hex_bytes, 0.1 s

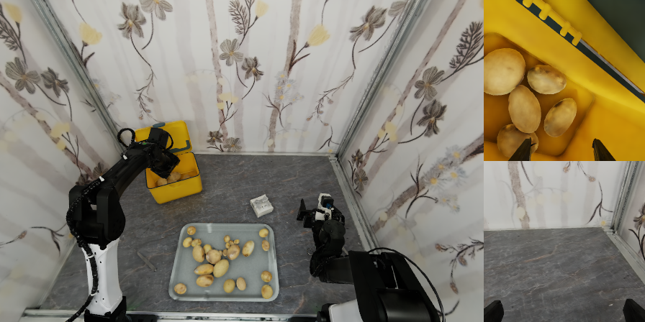R 282 672 406, 11 15 98, 99 -1 -11, 95. L -297 681 584, 5 89 45, 54 -40 74, 49. Camera 803, 1 73 68, 100 -1 0

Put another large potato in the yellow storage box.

8008008008008008000008037F97FE8008008007BE
